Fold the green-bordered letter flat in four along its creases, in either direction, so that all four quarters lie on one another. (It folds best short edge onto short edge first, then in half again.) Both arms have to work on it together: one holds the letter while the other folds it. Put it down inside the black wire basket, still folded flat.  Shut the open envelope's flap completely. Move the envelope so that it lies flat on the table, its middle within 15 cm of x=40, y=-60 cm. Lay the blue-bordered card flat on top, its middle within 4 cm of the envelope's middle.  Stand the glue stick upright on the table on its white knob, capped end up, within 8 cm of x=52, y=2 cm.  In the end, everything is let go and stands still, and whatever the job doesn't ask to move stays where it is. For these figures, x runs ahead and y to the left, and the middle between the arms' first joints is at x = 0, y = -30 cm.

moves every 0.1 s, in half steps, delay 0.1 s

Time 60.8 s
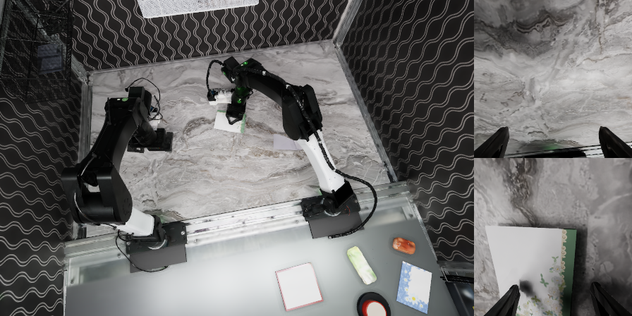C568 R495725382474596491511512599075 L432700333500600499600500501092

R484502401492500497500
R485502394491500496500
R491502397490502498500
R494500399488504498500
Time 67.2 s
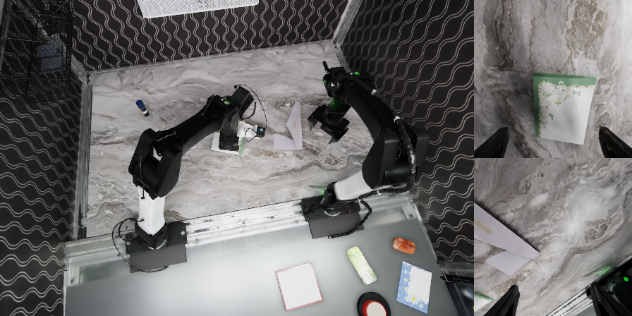C568 R575699349498600492572496431075 L497711352508598519489520403092

R509488528513500496500
R503494517507498497500
R501498508
hold
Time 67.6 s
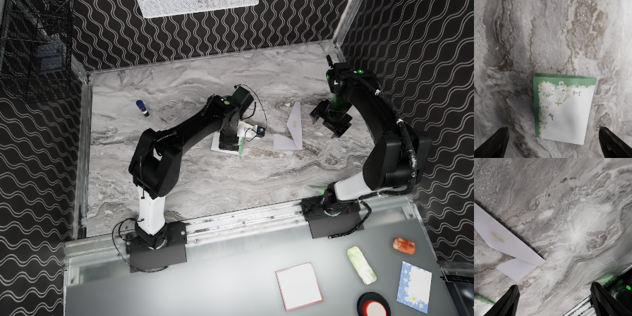C568 R577697353500600499572499430075 L497711352508598519489520403092

R498504498
R496504497
R496504497
R496504497
R498504498
R498504498
R498504498
R498504498
hold
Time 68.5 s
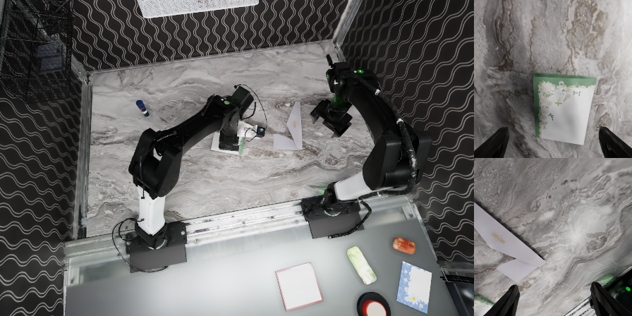C568 R577698353500600498572499431075 L497711352508598519489520403092

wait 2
L506526487495504503500
L513552476490508508500
L511568476486506510500
L506574481486504512500
L498556489488502508500
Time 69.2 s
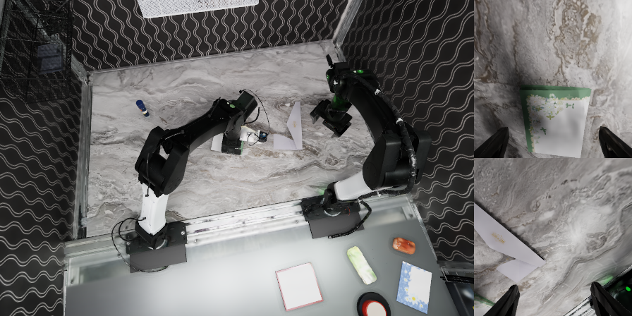C568 R577698353500600498572499431075 L499719350504599513485513402092

L497536495493500505500
L498522498495500503500
L500518500
L500514500
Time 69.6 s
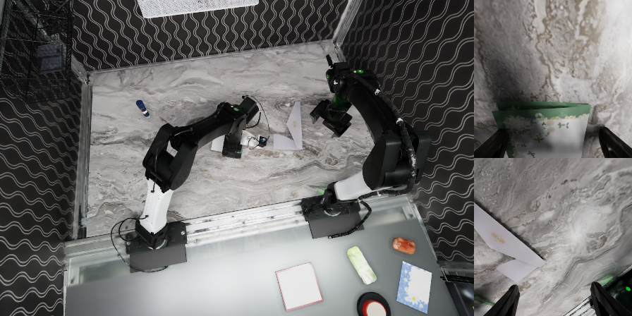C568 R577698353500600498572499431075 L499724349502600510484510402092

L498510498
L498510498
L498510498
L498510498
L498510498
L498510498
L498510498
L498510498
L498508498
L498508498
L500506512
L502504523
L504504525
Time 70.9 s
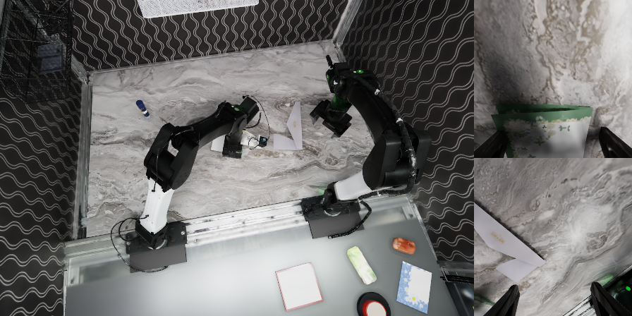C568 R576698353500600498572499431075 L499725350501600508483508402092

L505504529
L502502531
L502502531
L501502529
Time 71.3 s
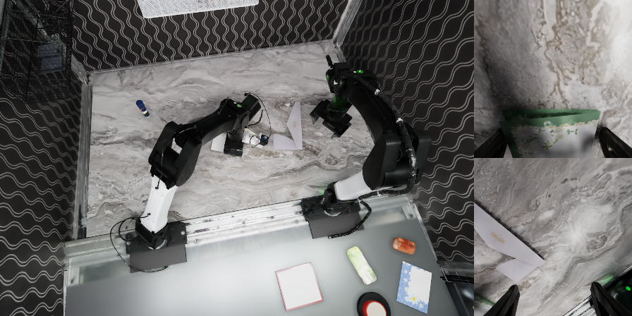C568 R576698353500600498572499431075 L500725352501600507483507402092

L500502524
L498504522502496498500
L498508522500496500500
L498512522498496500500
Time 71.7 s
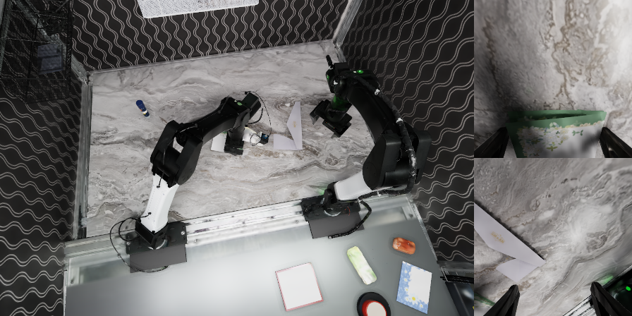C568 R576698353500600498572499431075 L500725352501600506483506402092

L496514522496498499500
L496514520494498501500
L496514522494498501500
L498514520496496501500
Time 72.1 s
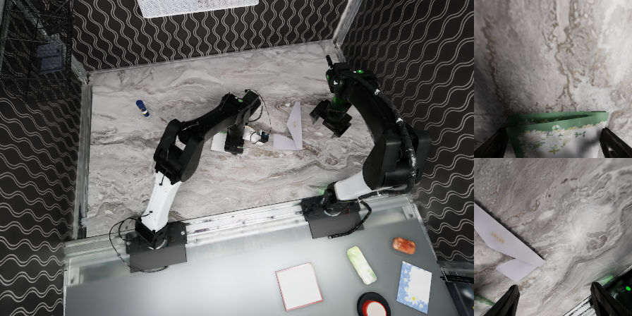C568 R576698353500600498572499431075 L501726353500600500483500402092

L497514518496496499500
L494514513
L490514508
L491514504498498502495
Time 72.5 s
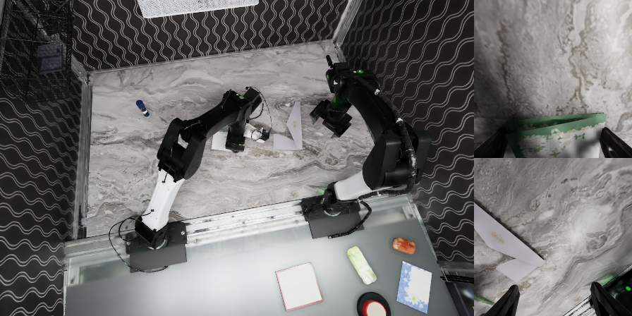C568 R576698353500600498572499431075 L501726355500600500483500401092

L489514504498498502495
L489514504498498502495
L489514502498498502495
L489514504498496502495
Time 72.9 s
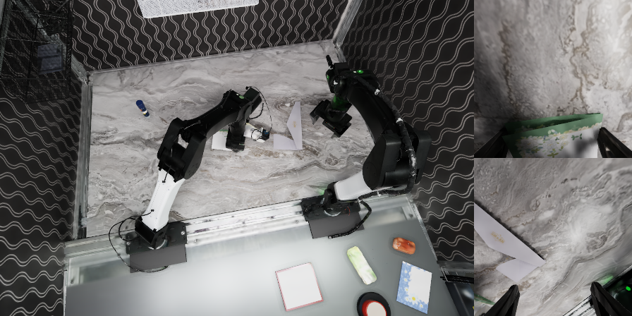C568 R576698353500600498572499431075 L501726355501600500483500401086

L489514502498496502495
L489514502498496502495
L489514504498498502495
L489514504498498502508
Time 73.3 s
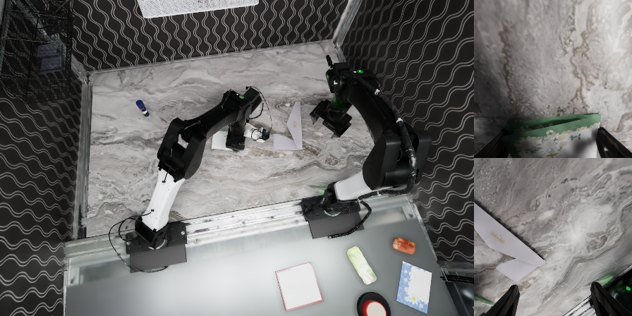C568 R576698353500600498572499431075 L501726355501600500483500401085

L489514502
L489514504
L489514504
L489514504
L489514504
L489514502
L489514502
R513496494500516500500 L489486504
R525494488500530500500 L489458504
R543490477500552500500 L481424505500494500500
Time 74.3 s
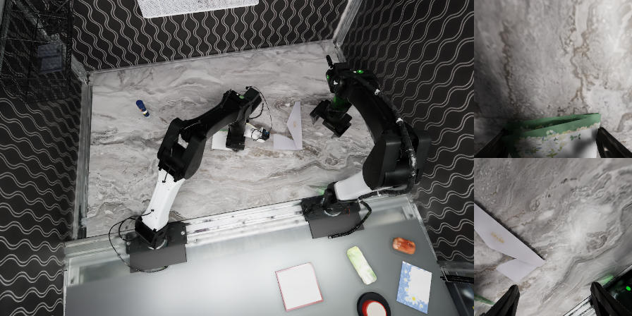C568 R577698353500600497569498428075 L502725356501600500483500401085

R554484469502566500500 L471394503500490498500
R561478465504576501500 L443366502509474494500
R562476463504580501500 L420336504519458485500
R560478462502582500500 L401326508529444477500
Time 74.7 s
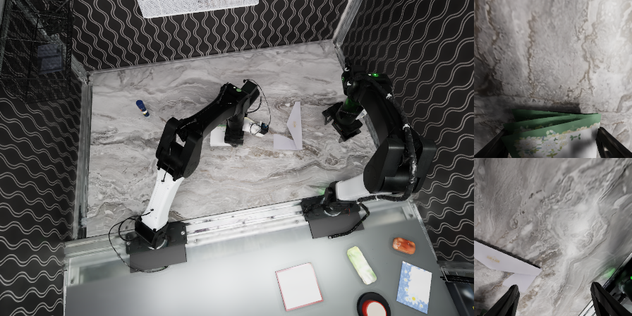C568 R588697349499600498541499409075 L497716358502600503491503400085

R558480462500582500500 L392336511535436474500
R557480458500582502500 L394354515536432470500
R560480452500582500500 L399366520536432470500
R561482444502582500500 L400362524538432468500
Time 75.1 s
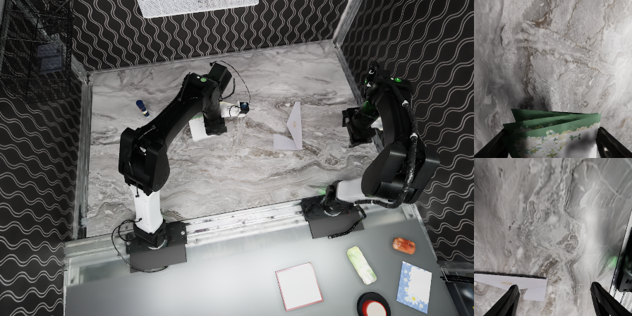C568 R598694344499600498500498400075 L480694361510597521524518405085

R562482438502582500500 L400352524541432467500
R563482432500582500500 L399346520543432465500
R562484428500580500500 L397344518545432464500
R561486422500578500500 L395346517545434464500
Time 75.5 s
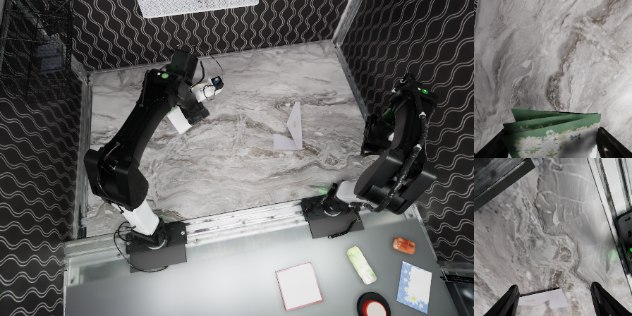C568 R610692334499600500458499409075 L463675366513589543557529423085

R560486417500578500500 L395346517545436464500
R555486410500576500500 L395344519548438462500
R552488404500576500500 L396332522552440461500
R546490395500574500500 L398314522560440460500
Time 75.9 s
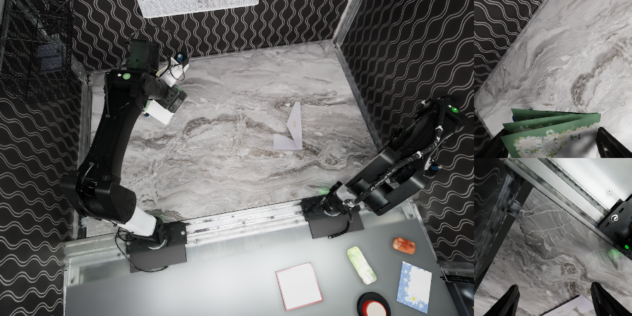C568 R622691320498600500424499435075 L445660370506580560582530451085

R541492388500574500500 L399302520566442461500
R534494382500568500517 L399298518568446462500
R528496379500562500517 L397298516570448462500
R521496374500552500510 L395298515572450464500
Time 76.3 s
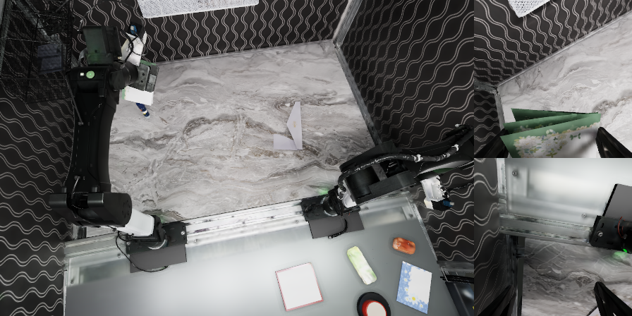C568 R630691300499600500404499474092 L427639375496563578596524486085

R518496369500544500500 L398302514572452464500
R519496365500534498500 L412318512567460470500
R523490362501526496500 L423340512562466475500
R528486357499516494500 L444374508548476480500
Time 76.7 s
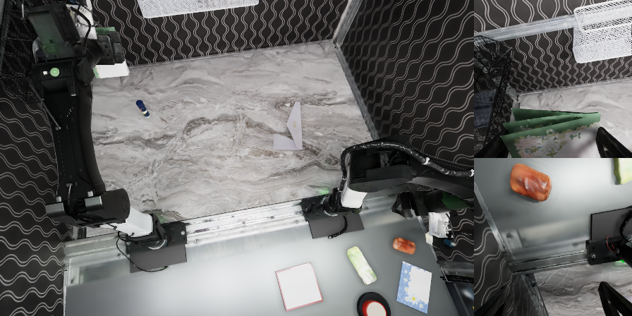C568 R631692277495600502400495503092 L411617378483541589598511514085

R531488351498508491500 L457392502541482485500
R534494350496502491500 L475410493534488490500
R536496348496500491500 L488422486529494495500
R538498363495496493500 L497430483525496498500
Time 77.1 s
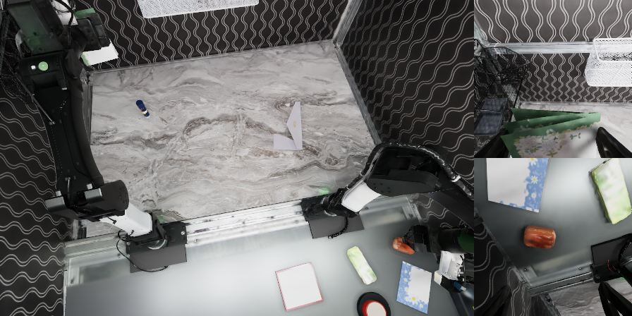C568 R634693253495600504401495513092 L406612381479535591598502522085

R537498379493496493500 L497434481522498500500
R529498410495496493500 L499434482522498502500
R523494431495496495500 L499436482522498502500
R514490456495496495500 L499438482520498504500
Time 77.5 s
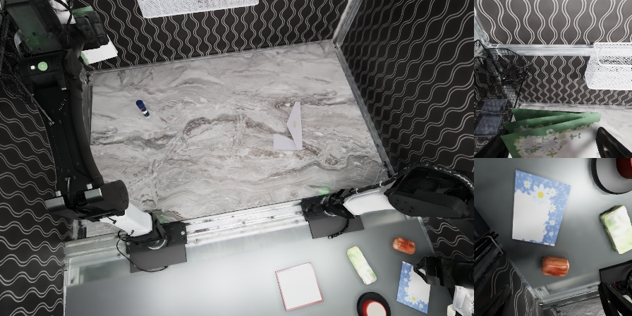C568 R639694238497600503401496513092 L406611381478533592597501523085

R506490469495500495500 L502448480516500503500
R496490477 L502458480512500502500
R496490477496504497500 L503472484508500501500
R496490477496506497500 L503490492
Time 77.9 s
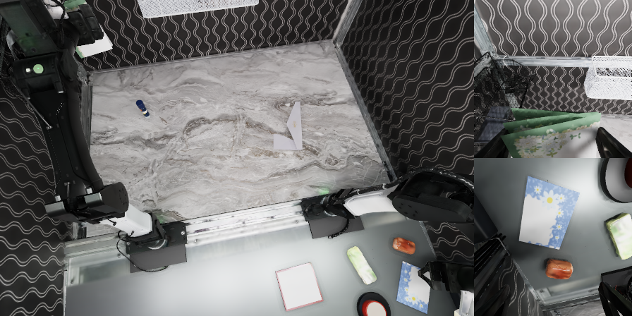C568 R640694237497600503401497510092 L405603379477525594597501524085

R496492477496506497500 L504506503
R496492479496506497500 L501516506
R495492481496506497500 L501516508
R493492480496506497500 L501516508
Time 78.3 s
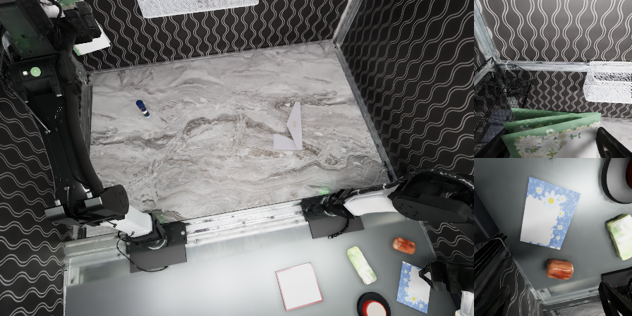C568 R641694237498600503401497510092 L405602378477524594597501524085

R493492480496506497500 L501516506
R493494482496506497500 L501516506
R493494482496506497500 L501516506
R493494482496506497500 L499516506
R493494484498506498500 L499516506
R493494484498506498500 L499516506
R493494484496506497500 L499514506
R493494484498506498500 L499514504
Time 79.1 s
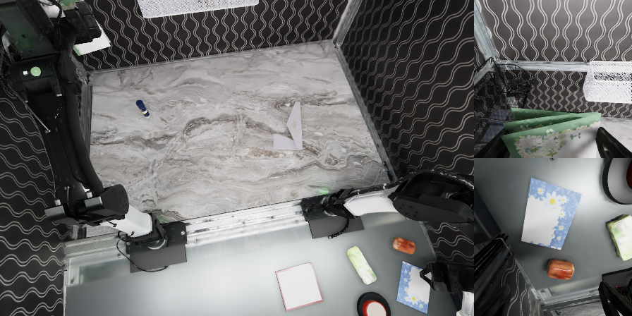C568 R641694237498600503400498509092 L405603378477524594597501524085

R491494484498506498500 L500512502
R491494484498506500500 L500508500
R490496486498506500500
R490496486498506500500
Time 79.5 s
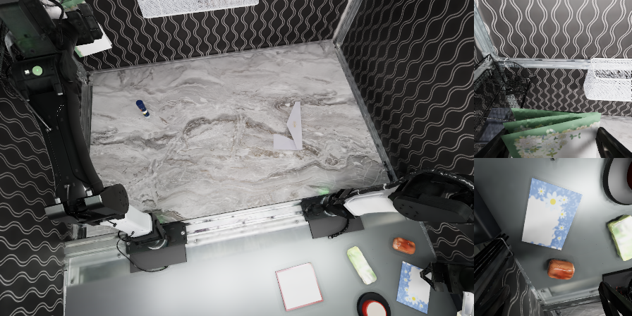C568 R641694236498600502400498509092 L405604379477525594597501524085

R490496486498506500500
R490496486498506500500
R488508479493512493500 L453496503502496500500
R486522475486518487500 L403492507506490501500
R483534468481526482500 L366490510509486504500
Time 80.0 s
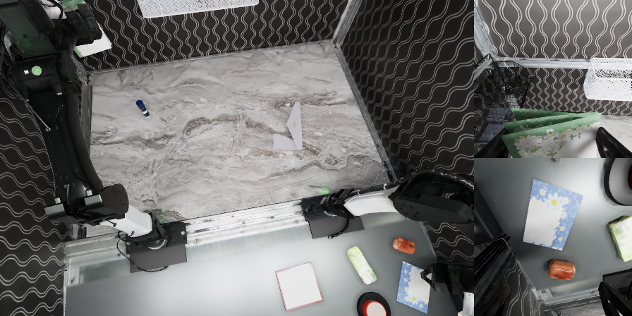C568 R643694235501600500400501510092 L400606379475527593597500526085

R500500500500500500500 L500500500500500500500
R500500500500500500500 L500500500500500500500
R492508509 L525486496
R494508511 L489480484504496503500
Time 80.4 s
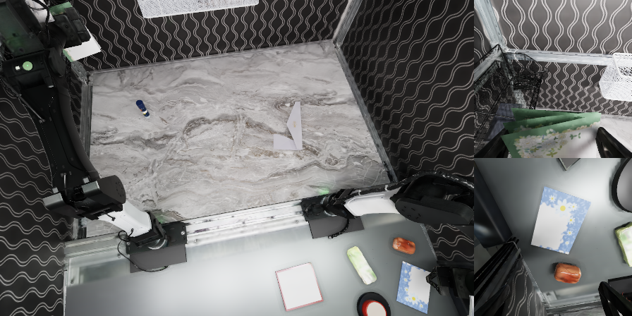C568 R644693234501600500400501508092 L395610382475530592596499527085

R494508513 L481480480504494503500
R493508515 L494480487504496503500
R495508517 L498478487506498503500
R497510518 L498478487506498503500
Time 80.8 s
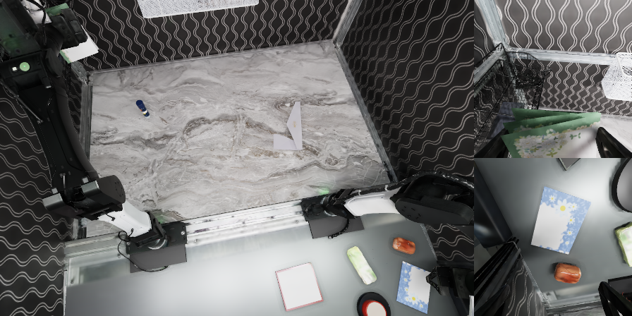C568 R644693234501600500400501508092 L392610381473531591596499529085

R498510520 L498478487506498503500
R498510520 L498478489506498503500
R500510522 L500478490506498503500
R502510523 L501480492
R502510525 L501484494
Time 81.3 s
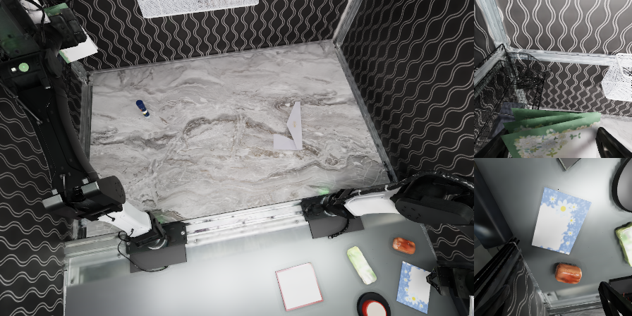C568 R644693234502600499400502509092 L393609380473530592596499529085

R504510525 L501488496
R504510525 L500492500
R504510525 L500496502
R504510525 L500496502
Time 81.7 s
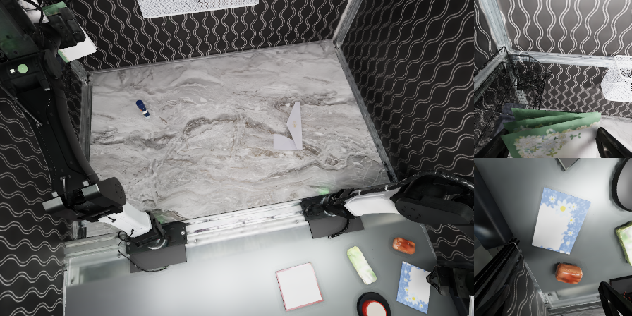C568 R644693234502600499401502510092 L393608379472529592596499529085

R504510525 L506470501509502504500
R501510527 L512446502517504509500
R504506525 L510450502515504509500
R509498518 L508466503511502506500
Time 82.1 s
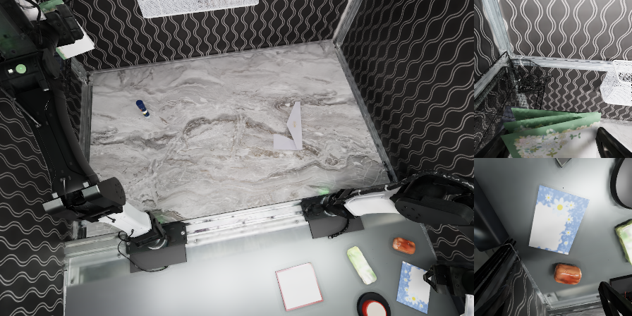C568 R643695235500600501401500512092 L393603378472523593596499529085

R512492512498494498500 L478490508
R510494510 L449500513502498502500
R507498507 L421506518
R504500503 L404524527
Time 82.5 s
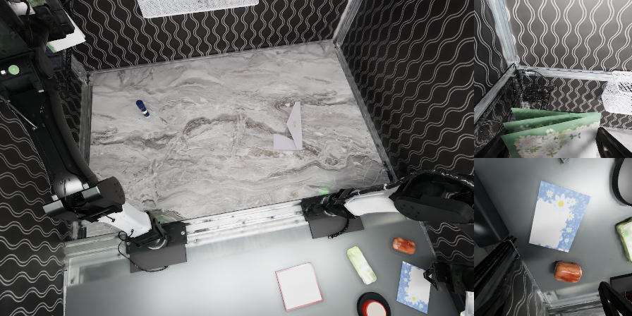C568 R644694236501600500401501510092 L387597376468517593595500533085

L396548534494506497500
L394560535491512496500
L411568532486516497500
L430572528482518497500
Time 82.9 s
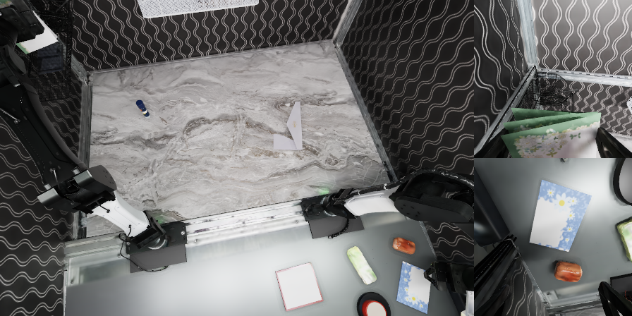C568 R644694236501600500401501510092 L367601378465518592594501535085

L467598526470518497500
L489618524460518495500
L500634520452516493500
L499638518450514493500
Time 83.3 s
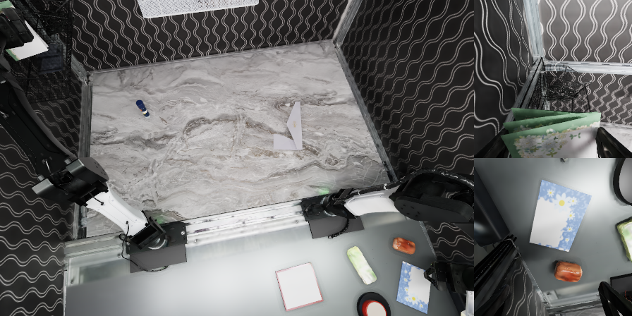C568 R644694236501600500401501510092 L362610379469528591595506531085

L499634514452512493500
L498630512456512496500
L497618508458512496500
L495612505460510497500
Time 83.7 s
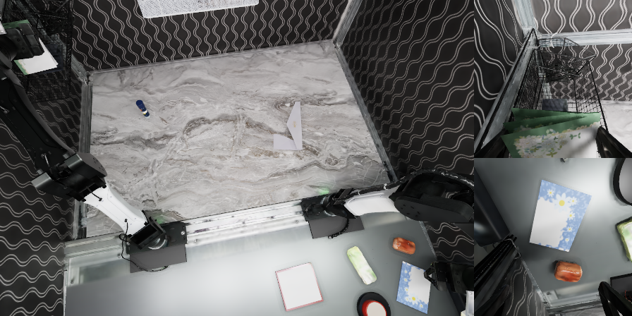C568 R644694236501600500401501510092 L361621379472542586596512525085

L495598507467508494500
L499582508475506493500
L501560506481504492500
L503548507487504494500
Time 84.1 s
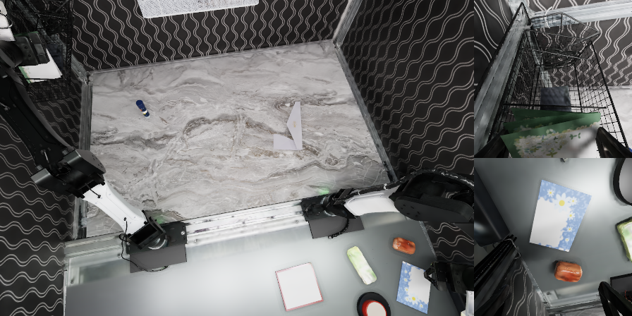C568 R644694236501600500401501510092 L361627379474549583596515522085

L501546506487502492500
L501548508487502492500
L501548508487502492514
L499538506491502492508
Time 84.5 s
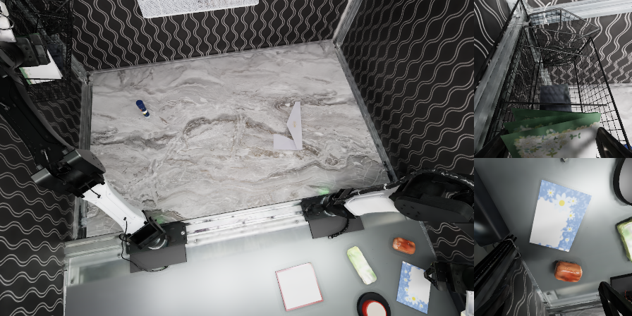C568 R644694236501600500401501510092 L361630380475552582597515520087

L498526502493500495506
L496524501495500495500
L496522501495500495500
L496522501495500495500
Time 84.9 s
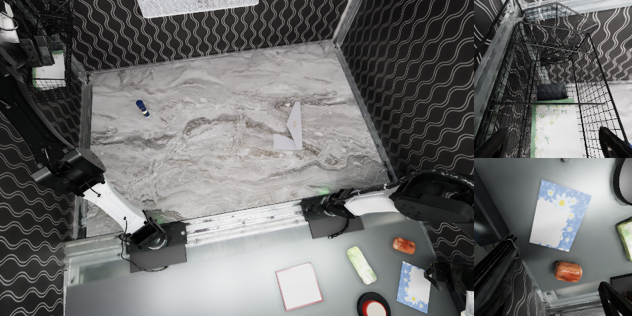C568 R644694236501600500401501510092 L362630380476552582597515519092

L496522501495500495500
L496522501495498495500
L496520501497498495500
L496520501497498495500
L496522501495498495500
L496520501495498493500
L496520501497498493500
L496520501497498493500
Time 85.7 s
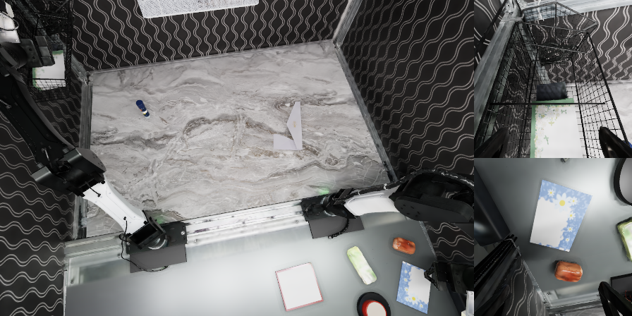C568 R645694236501600500401501510092 L362630380476553582597515519092

R494500497500502500500 L496520501497498495500
R491500492500506500500 L494520501497498495500
R488500490500508500500 L494520499497498493500
R486500487500508500500 L494520499495498493500
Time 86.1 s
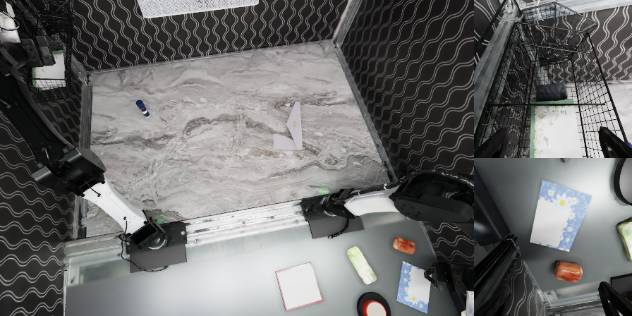C568 R644694236501600500401501510092 L362631381476552582597515519092

R483500485500510500500 L494520499495498493500
R483500485500512500500 L494518499495498493500
R483502485500512500500 L494518499497498493500
R483502485500514500500 L494518499497498495500
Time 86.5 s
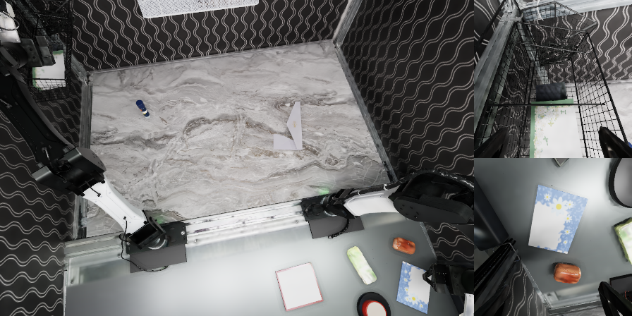C568 R643694235501600500401501512092 L362631381476553581597515519092

R481502484500514500500 L494518499497498495500
R479508480496516497500 L494518499497498495500
R478512478495518495500 L494518499497498495500
R478514478495518495500 L494518499497498495500
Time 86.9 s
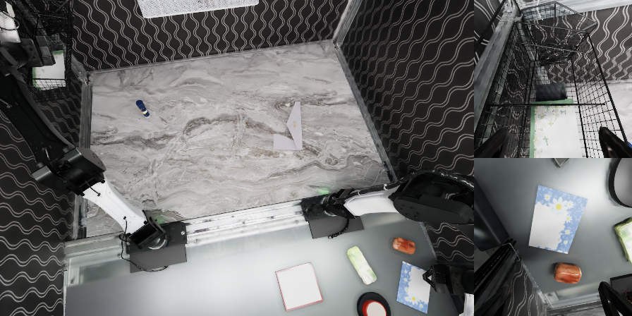C568 R644695234502600499401502513092 L362631381476553582597515519092

R473516481493520495500 L494520499497498495500
R473516479491520494500 L494518499497498493500
R473514479489520492500 L494518497497498493500
R482512478487518492500 L494518497497498493500
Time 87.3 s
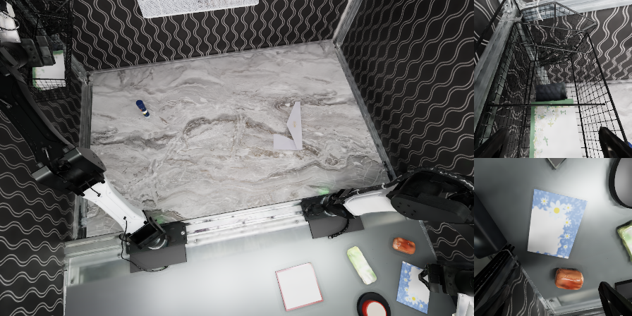C568 R642697234502600499402503517092 L362631381476553582597515519092

R500500500500500500500 L494518497497498493500
R500500500500500500500 L494518497497498493500
R506490499 L494518497497498493500
L494518497497498493500
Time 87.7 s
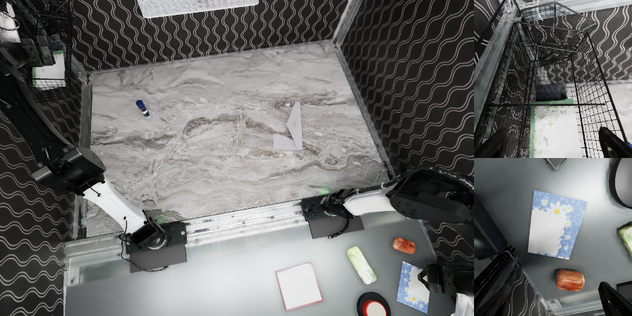C568 R643697233504600497402505517092 L362631381476553582597515519092

R495506503 L494518497497498493500
R496506501 L494518497497498493500
R496506501 L497498495506494489500
R496506501 L499478494515490483500
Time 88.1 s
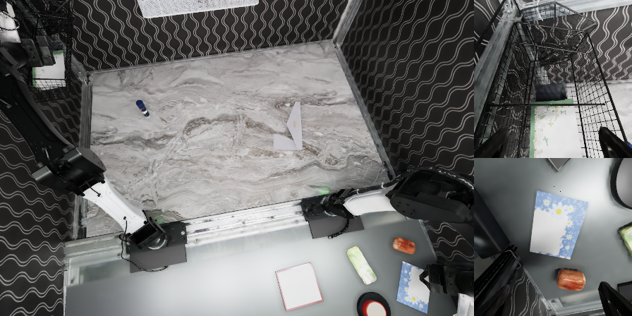C568 R643697233504600498402504517092 L362631381476552582597515519092

R498504502 L518452491527484476500
L537428486536482472500
L589400480534486482500
L633354474536492501500
